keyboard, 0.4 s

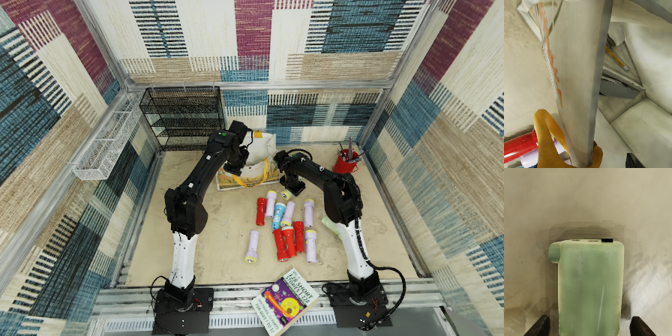R 182 858 557, 18 97 14, 64 -1 -77, 60. L -59 684 560, 14 94 32, 37 -35 86, 55. Camera 880, -1 78 63, 100 2 0

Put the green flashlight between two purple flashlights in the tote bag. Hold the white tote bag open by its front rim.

L> f1
